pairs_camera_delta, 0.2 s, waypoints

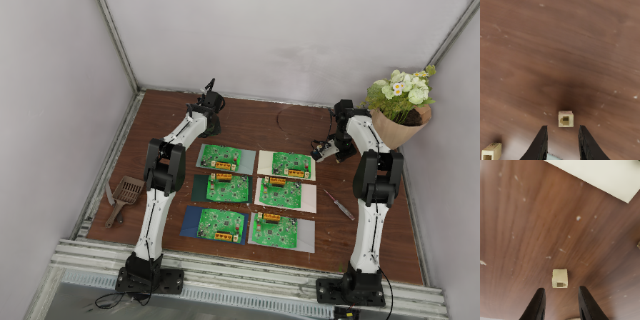R 382 -14 1110, 18 49 85, -27 -81 52, 33. L -135 -117 1164, -13 10 99, 97 -17 14, 32. Camera 959, 2 -54 -84

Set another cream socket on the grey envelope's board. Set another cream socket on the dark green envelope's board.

R: position x=+4 y=+9 z=+13 rotation rx=-0.3 ry=-0.2 rz=-0.2 grip=+1 | L: position x=+0 y=+4 z=+18 rotation rx=+0.1 ry=+0.3 rz=+0.0 grip=+1
